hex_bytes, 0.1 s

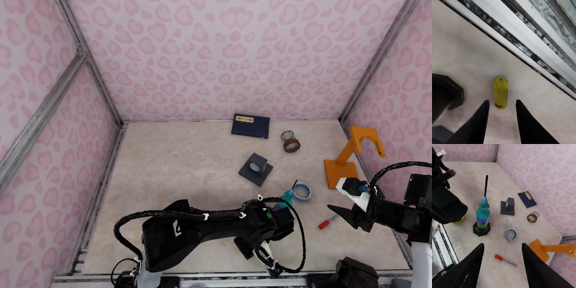R 328 582 284, -53 58 62, 56 -31 77, 61. L 108 817 222, -1 100 0, -82 -1 -57, 44. Camera 871, 0 78 63, 100 0 0

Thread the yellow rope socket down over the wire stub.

8008008008008008005848007FC82180680280085D
